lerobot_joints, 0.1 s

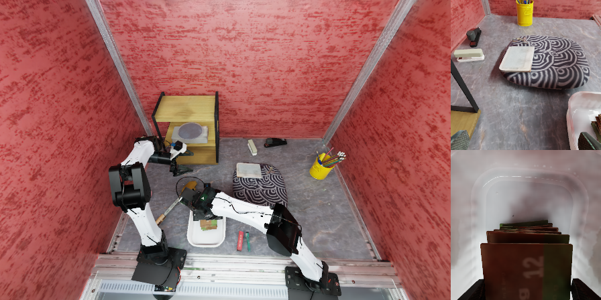R joints 72 129 115 -67 11 59, 176 135 91, 24 8 -97, 22 -97 -2, 66. L joints 17 108 86 -76 69 99, 362 249 205, 22 -91 -36, -97 -23 -1, 87. Camera -118 13 883, 64 10 -76, 14 -99 -1
{"right_j1.pos": 71.9, "right_j2.pos": 128.6, "right_j3.pos": 114.6, "right_j4.pos": -67.0, "right_j5.pos": 11.5, "right_j6.pos": 59.1, "right_grip.pos": 76, "left_j1.pos": 17.4, "left_j2.pos": 108.1, "left_j3.pos": 86.4, "left_j4.pos": -76.1, "left_j5.pos": 69.0, "left_j6.pos": 99.2, "left_grip.pos": 99}

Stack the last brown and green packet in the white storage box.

{"right_j1.pos": 72.2, "right_j2.pos": 129.5, "right_j3.pos": 114.4, "right_j4.pos": -66.0, "right_j5.pos": 13.3, "right_j6.pos": 59.7, "right_grip.pos": 65, "left_j1.pos": 17.4, "left_j2.pos": 108.1, "left_j3.pos": 86.4, "left_j4.pos": -76.1, "left_j5.pos": 69.0, "left_j6.pos": 99.2, "left_grip.pos": 100}
